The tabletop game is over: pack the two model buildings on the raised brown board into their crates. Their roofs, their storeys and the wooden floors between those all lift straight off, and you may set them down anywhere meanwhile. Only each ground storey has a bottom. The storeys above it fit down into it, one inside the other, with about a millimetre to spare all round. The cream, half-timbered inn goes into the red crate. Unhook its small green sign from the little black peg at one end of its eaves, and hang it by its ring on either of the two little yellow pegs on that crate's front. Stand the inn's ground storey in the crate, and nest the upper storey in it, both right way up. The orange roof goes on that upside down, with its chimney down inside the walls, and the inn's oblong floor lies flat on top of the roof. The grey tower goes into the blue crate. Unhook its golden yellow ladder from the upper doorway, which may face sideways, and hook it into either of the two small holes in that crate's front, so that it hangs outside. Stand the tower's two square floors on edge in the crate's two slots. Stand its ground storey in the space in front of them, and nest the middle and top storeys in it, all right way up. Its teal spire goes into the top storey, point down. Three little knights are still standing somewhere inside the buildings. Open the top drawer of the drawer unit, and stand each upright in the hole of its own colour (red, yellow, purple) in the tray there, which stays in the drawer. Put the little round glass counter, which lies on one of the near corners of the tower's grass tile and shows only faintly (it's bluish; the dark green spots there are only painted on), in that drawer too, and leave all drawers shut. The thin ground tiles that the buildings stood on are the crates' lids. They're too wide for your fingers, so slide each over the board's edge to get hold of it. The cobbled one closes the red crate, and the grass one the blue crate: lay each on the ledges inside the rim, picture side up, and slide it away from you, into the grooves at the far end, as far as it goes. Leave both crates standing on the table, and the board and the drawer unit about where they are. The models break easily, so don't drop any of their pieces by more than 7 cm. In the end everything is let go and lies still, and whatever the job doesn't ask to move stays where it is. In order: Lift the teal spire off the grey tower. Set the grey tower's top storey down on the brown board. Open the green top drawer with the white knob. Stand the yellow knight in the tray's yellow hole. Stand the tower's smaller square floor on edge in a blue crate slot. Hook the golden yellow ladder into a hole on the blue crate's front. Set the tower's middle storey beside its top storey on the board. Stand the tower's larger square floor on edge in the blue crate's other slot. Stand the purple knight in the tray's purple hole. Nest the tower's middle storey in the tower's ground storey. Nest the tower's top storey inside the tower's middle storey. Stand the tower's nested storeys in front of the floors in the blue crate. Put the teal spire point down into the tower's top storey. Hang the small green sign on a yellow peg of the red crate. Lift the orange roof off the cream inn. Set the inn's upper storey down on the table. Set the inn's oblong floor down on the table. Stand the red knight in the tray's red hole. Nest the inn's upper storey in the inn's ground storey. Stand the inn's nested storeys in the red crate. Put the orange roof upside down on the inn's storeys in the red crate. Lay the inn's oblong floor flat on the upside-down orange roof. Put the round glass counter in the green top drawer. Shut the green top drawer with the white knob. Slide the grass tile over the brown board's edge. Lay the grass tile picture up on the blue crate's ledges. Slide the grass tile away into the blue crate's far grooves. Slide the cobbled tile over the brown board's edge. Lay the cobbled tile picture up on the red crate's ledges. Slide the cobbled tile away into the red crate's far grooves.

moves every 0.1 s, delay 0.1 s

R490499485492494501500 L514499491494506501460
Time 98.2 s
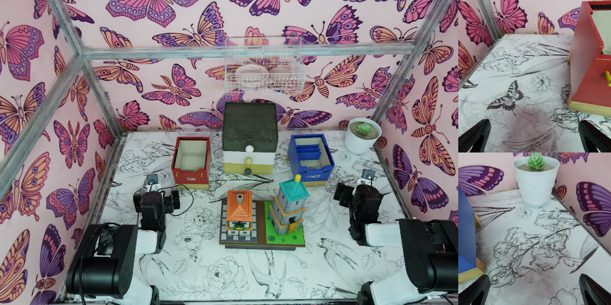C551 R609705375533541585594496465093 L433705374480540589598507519092

R480497470484488502500 L528499481487512501460
R473481459482484503500 L545481476487519502462
R470472454482482503500 L555469474488524503483
R467472449479480503500 L559463474488526504491
R464472446476478503500 L559462473487526504500
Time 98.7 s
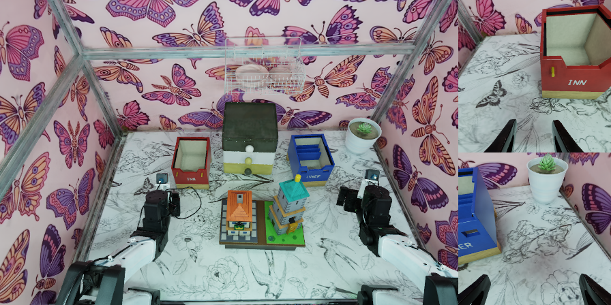C551 R604693365522548585597496477093 L446696368495545589600509501037

R462471440474477503500 L558464471486526505500
R461469435473476503500 L557465470486526505500
R465471437475478503500 L557463470487526505500
R469473442477480503500 L557460470489526505500
R476478457484485502500 L557457470490526504500
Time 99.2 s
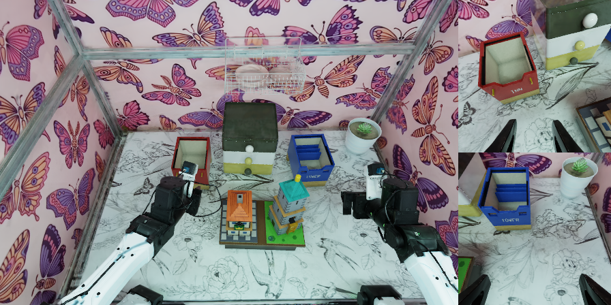C551 R592672348499563578600498503093 L471676360524553581594510466037

R481479472491488501500 L556457470490526504500
R488489482495493501500 L556459470490526505500
R493494489497495500500 L555459469490527505500
R496497492498497500500 L555459468490527505500
R496495495 L554458467490528505500
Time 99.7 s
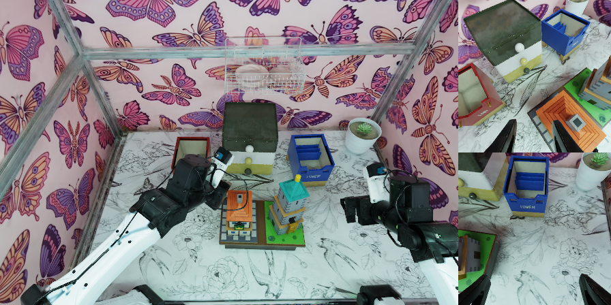C551 R587666340491570571599500513093 L496655351548560564576508436037

R496493497 L554459466490530505500
R496491498502498500500 L553461466490531505500
R497493498 L546467470492529504500
R498496499 L539473473493527504500
L530482479495521503500
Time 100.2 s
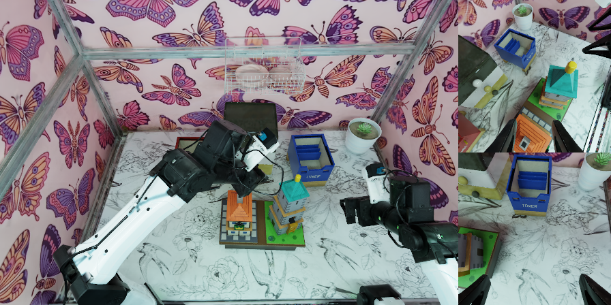C551 R586665340490570570599500514093 L519636343565565539549503413037

L527486485496517502500
L525496490497512501500
L526501496499509500500
L521509497499507500500
L518510498499505500500
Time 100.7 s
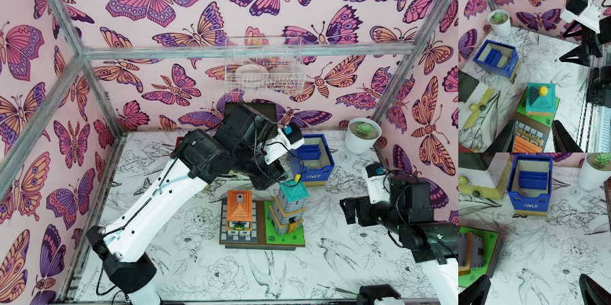C551 R586665340490570570599500515093 L530632341569567527535501406037

L512504499500503499500
L510501499501503499500
L508501500
L507501500
L506500500
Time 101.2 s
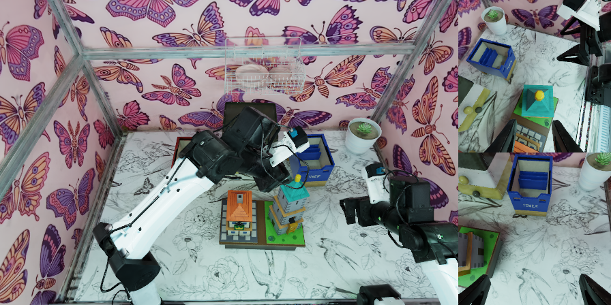C551 R586665340490570570599500515093 L532634341569568525534500406037

L506499500
L506500500
L504500500
L502499499
L501498499
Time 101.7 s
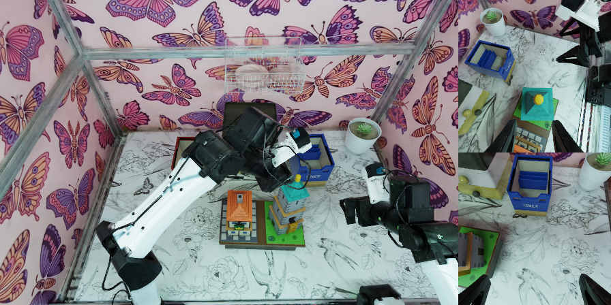C551 R586665340490570570599500515093 L533635341570568524532500405037

L500498499
hold
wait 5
L509504503501499498500
L519508505502499496500
L523514506501499497500
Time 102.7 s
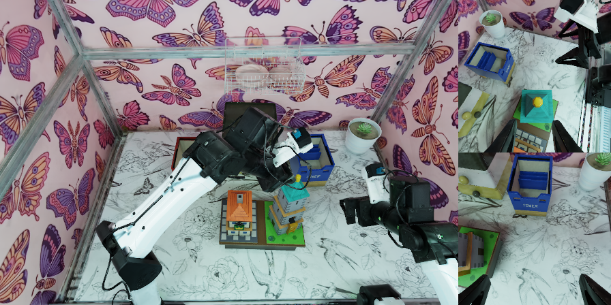C551 R586665340490570570599500515093 L535636341571567523531501405037

L521513507501498498500
L516511509500497499500
L512515509499497501500
L507514508498497501500
L504511506498497501500
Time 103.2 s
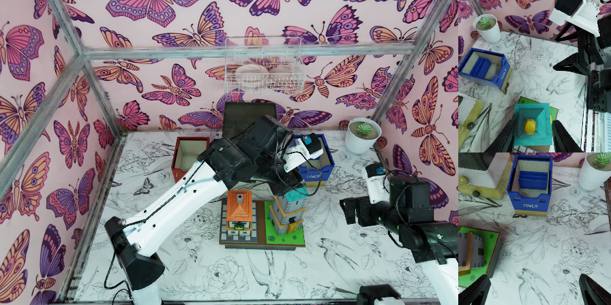C551 R586665340490570570599500515093 L542640341572565522529501404037

L502507505499496501500
L501505505499497501500
L501505505499497501500
L501505505499497501500
L500505505499497501500
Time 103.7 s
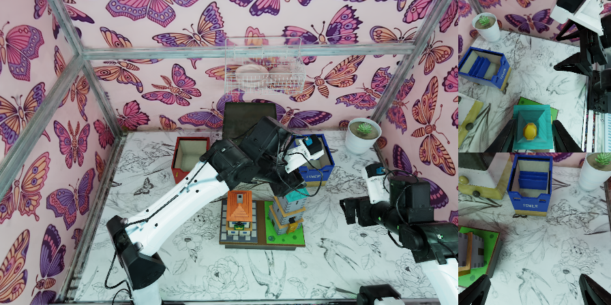C551 R586665340490570570599500515093 L542641341572565522529501404037

L500504504
L500502502
hold
hold
hold
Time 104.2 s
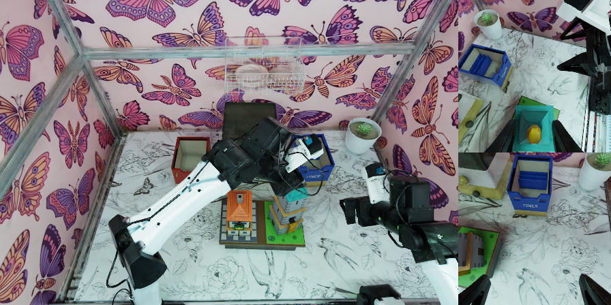C551 R586665340490570570599500515093 L542642343571566524532500405037

hold
L500500500500500500471
L500500500500500500471
L500500500500500500486
hold
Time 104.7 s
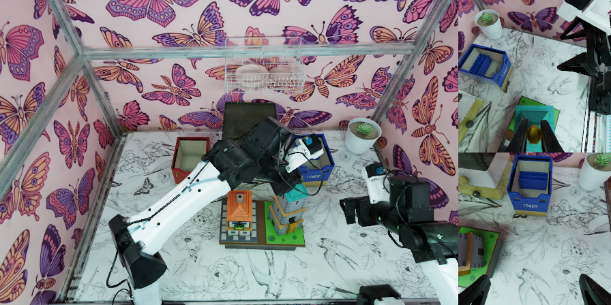C551 R586665340490570570599500515093 L542642343571566524532500405013

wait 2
L500500500500500500504
hold
L497498498
L495496496
L494488496
L493481497500499501500
L486475500500494500500
L480474503500490499500
L469479502499485500500
L460476500500482499500
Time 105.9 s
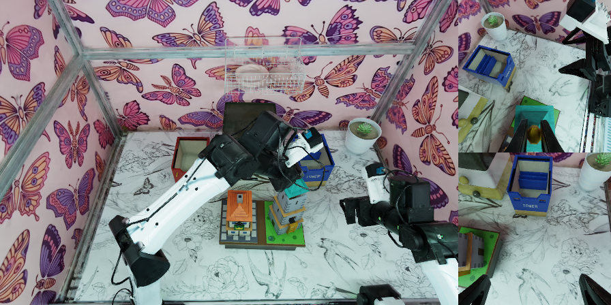C551 R586665340490570570599500515093 L541638343570567527536500407013

L448472498502479497500
L438472497503476496500
L430486498502475496500
L429499501502475497500
L424513501502474498500
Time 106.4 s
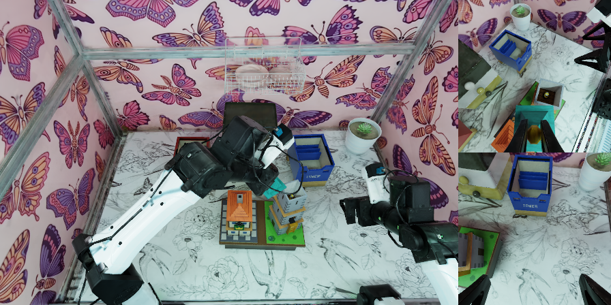C551 R586665340490570570599500515093 L522634341561567543558499418013

L421516501502473497500
L419516500503473497500
L418514500504473497500
L420515499504474497500
L422518498504475498500
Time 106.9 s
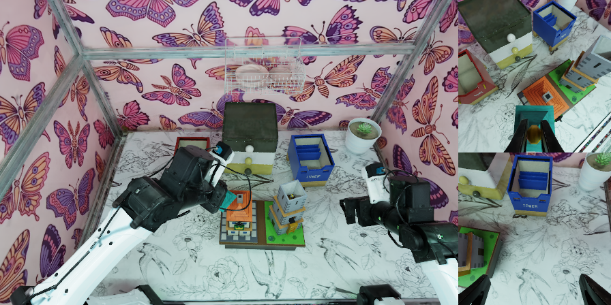C551 R586665340490570570599500515093 L490646340542569559581500442013

L423520498504476498500
L424520498504477499500
L431518498504479499500
L440515498503483500500
L457511498503488500500
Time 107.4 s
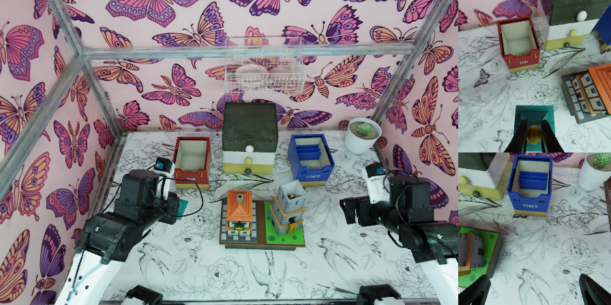C551 R586665340490570570599500515093 L456658339517568571597499477013

L468506498503491501500
L486501499503498501500
L496496500504501501500
L500493500504503500500
L501493500504503500500
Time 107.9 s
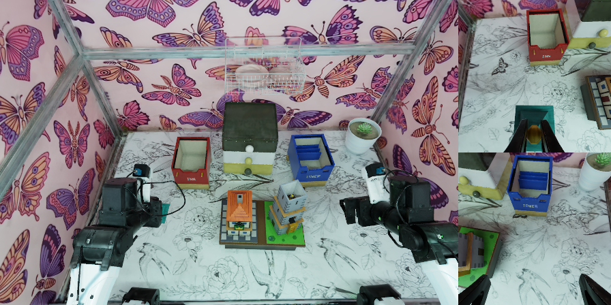C551 R586665340490570570599500515093 L445662338507569572600500490013

L501494499504502500500
L501494499504502501500
L501496500503502501500
L501496500
L501498500
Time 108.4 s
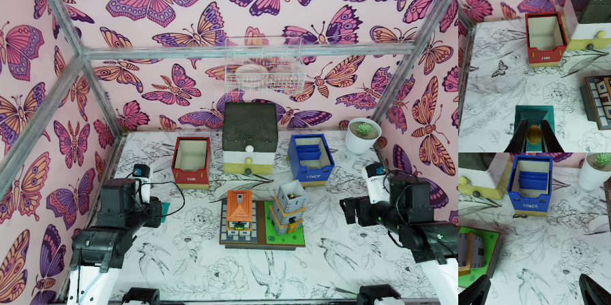C551 R586665340490570570599500515093 L445661338508567574599500489013

hold
hold
hold
R496490495495502499482
R491480491490505498482
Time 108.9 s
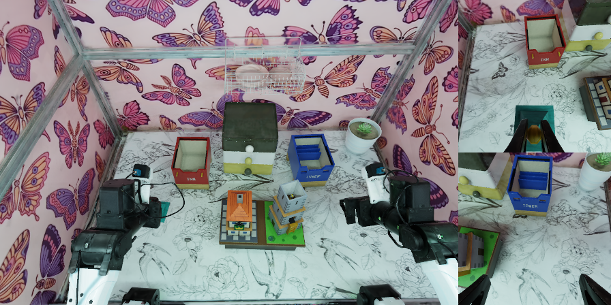C551 R586665339490570570599499515089 L446660338509566575599501488013

R470468492487504498490
R457471494484503497500
R443482493481500495500
R441489493481500494500
R446493493483500493500
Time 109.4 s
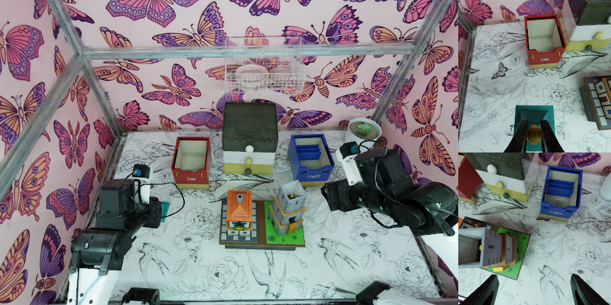C551 R563649340482578561596501527075 L446660338509566575599501488013

R453494493485500493500
R467494495490500495500
R476496497493500496500
R493503497495502495500
R502505497496502495500
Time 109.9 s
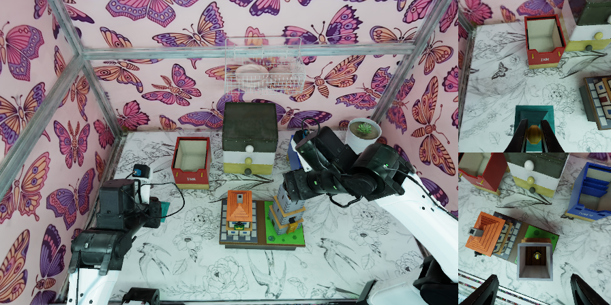C551 R541643341480584550594503533075 L446660338509566575599501488013

R508507497497503495500
R508507497497502495500
R507506498498502496500
R506506499498502496500
R505505499498502496500
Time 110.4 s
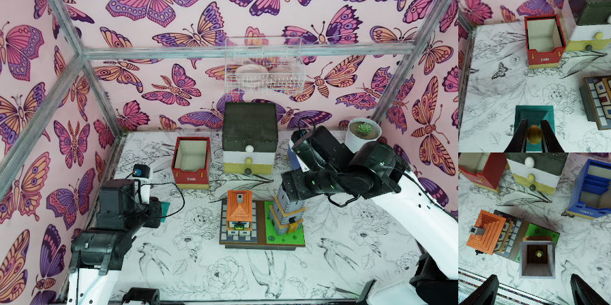C551 R541643340481586548595502533075 L446660338509566575599501488013

R504504500499501497500
R502503500
hold
hold
hold
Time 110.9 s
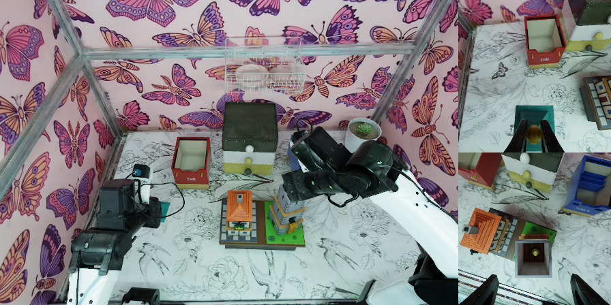C551 R542644340485587548595500531075 L446660338509566575599501488013

R495509507501500502500
R491518514502500504500
R492523515502500503500
R493519513503500504500
R496511509503500505500
R499507505503499504500
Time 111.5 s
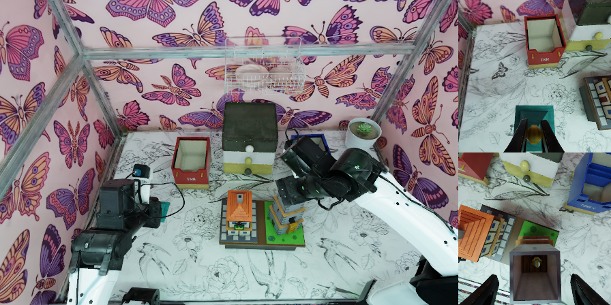C551 R540655342488588546595498531075 L446660338509566575599501488013

R500501504502499504500
R499497503502499504500
R499494503502499504500
R499495502502499503500
R500495501501499503500
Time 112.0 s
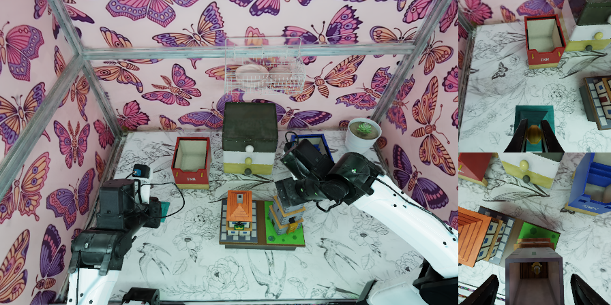C551 R540657343487588547595498530075 L446660338509566575599501488013

R500495501501499503500
R500496501
R500497500
hold
hold
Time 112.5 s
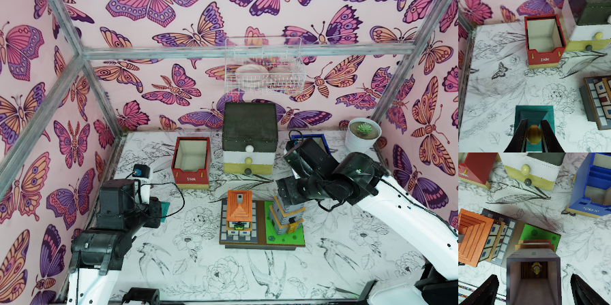C551 R540656344484587548595500531075 L446660338509566575599501488013

hold
hold
hold
R500501500500500500474
R500501500500500500474
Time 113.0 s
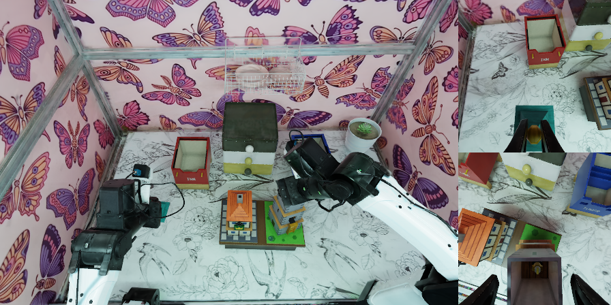C551 R540656343484587547595501531069 L446660338509566575599501488013

R500501500500500500487
hold
R500500500500500500495
R500500500500500500495
R500500500500500500505
hold
R503497497
R506495495
R506484493
R506473492499500499500
R504465495500499499500
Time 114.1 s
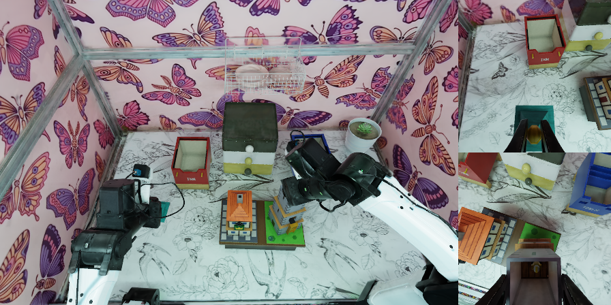C551 R541654343484587547595501531055 L446660338509566575599501488013

R500466499500499499500
R503479501500499498500
R507485502501499498500
R514488501503499499500
R519485503505499501500
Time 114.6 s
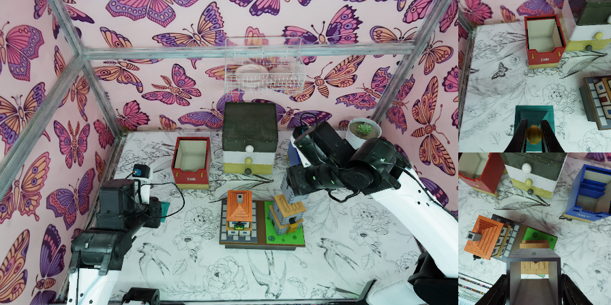C551 R542642343482585550595502532055 L446660338509566575599501488013

R527483502508498502500
R532481501511498504500
R531492502510498504500
R525502504509498504500
R514518507506497503500
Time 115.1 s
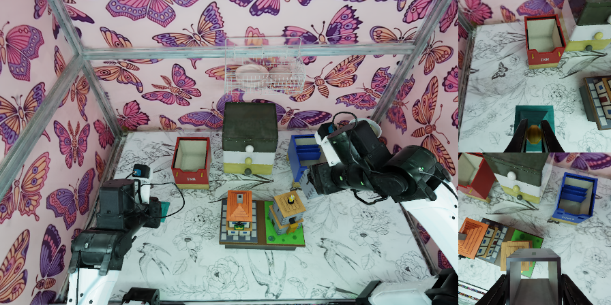C551 R555640343481580557595501530055 L446660338509566575599501488013

R505527510504497502500
R502541512503496502500
R503550513503497503500
R508560512503497502500
R509561512504497502500
